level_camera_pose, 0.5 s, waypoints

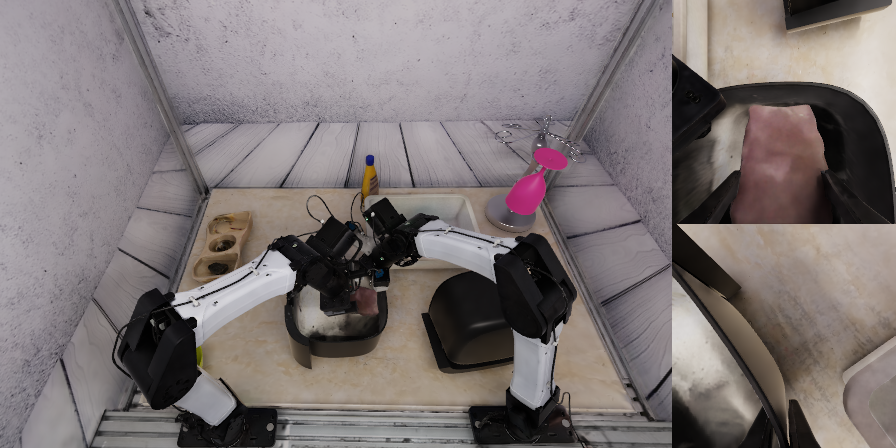R 51 779 520, -40 89 22, 59 6 81, 9. L 15 718 405, 44 89 15, 1 16 -99, 53. Camera 880, -2 76 65, 100 3 0
R513695380460589522559506581009 L504680351544589515501516401053

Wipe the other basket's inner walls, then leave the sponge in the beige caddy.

R512695379460590520558508581000 L505679351546588514500516401013
